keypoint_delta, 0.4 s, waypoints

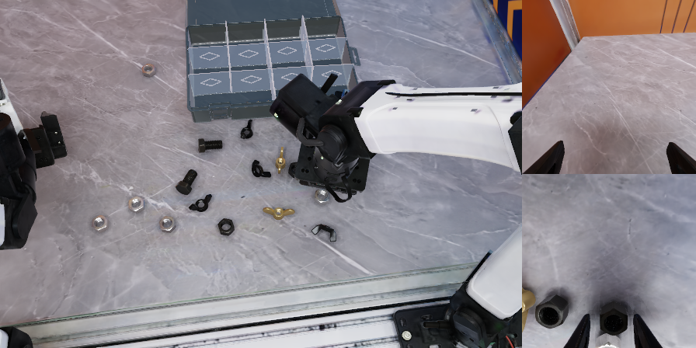R 111 685 376, 5 96 27, 98 1 -21, 40. L -389 628 437, -37 37 85, 93 13 35, 95. Camera 706, 0 87 49, 100 0 0

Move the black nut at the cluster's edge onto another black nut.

R500503501498501499506500497 L500500500
